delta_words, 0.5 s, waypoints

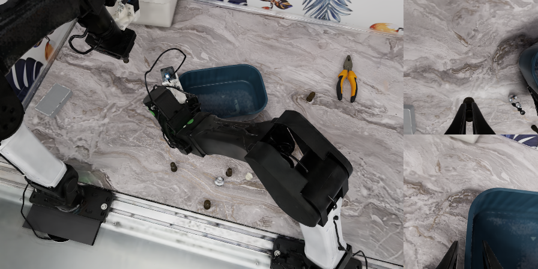R -64 664 394, -8 60 79, 97 -14 20, 28. L -203 572 472, 9 98 20, 92 0 -40, 10. Camera 722, -1 92 40, 100 1 0

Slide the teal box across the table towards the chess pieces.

R up 23 away 2 tipaway 1 open 2 L right 10 down 2 near 1 tipaway 0 close 10
